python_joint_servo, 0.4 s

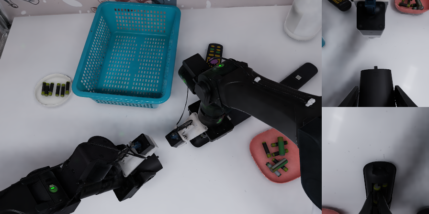R joints 34 114 82 -57 1 -88, 306 -103 40, 1 0 -100, 85 52 0, 5. L joints -48 69 25 2 6 4, 199 52 77, 41 -62 -67, -83 -56 1, 50. Camera 10 -15 724, 47 4 -88, 3 -100 -3
right.servo_j([0.595, 1.987, 1.427, -0.994, 0.024, -1.538])
right.gripper.move(0.005)
left.servo_j([-0.840, 1.197, 0.428, 0.040, 0.098, 0.074])
left.gripper.move(0.050)

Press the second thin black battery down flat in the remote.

right.servo_j([0.592, 2.001, 1.291, -0.850, 0.023, -1.540])
right.gripper.move(0.004)
left.gripper.move(0.048)
